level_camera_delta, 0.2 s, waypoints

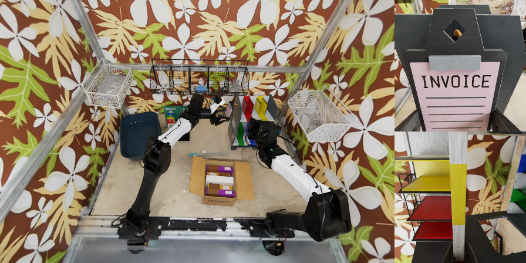R 280 597 561, -3 21 98, 0 98 -21, 8. L 161 616 625, 98 15 13, 13 0 -99, 69. Camera 880, 1 77 63, 100 -1 0

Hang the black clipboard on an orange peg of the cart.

R500501500500500501495 L513507502499501501494
